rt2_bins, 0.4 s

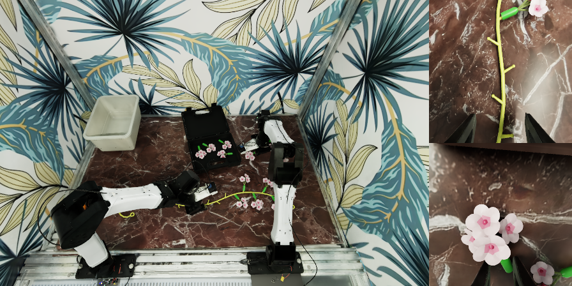R 489 -307 15, 8 6 -99, 96 27 10, 26. L 223 -41 37, 16 -53 -83, -96 -29 0, 55. Camera -99 -74 880, 60 -2 -80, -2 -100 1

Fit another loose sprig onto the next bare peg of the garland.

0 127 128 122 128 128 128 185 128 126 120 129 128 130 103
